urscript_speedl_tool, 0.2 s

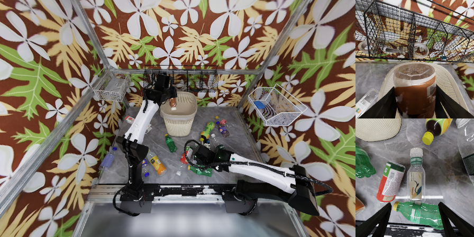R 154 692 231, -10 91 41, 99 14 -7, 91. L -42 440 580, 23 52 82, 96 -27 -10, 60. Camera 797, 0 78 63, 100 0 0

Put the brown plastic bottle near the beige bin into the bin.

speedl(in_tool([-0.006, 0.002, 0.005, -0.02, -0.02, 0.00]), a=5) # right
rq_move(13) # right
speedl(in_tool([-0.034, 0.008, 0.016, 0.01, -0.13, 0.17]), a=5) # left
rq_move(203) # left
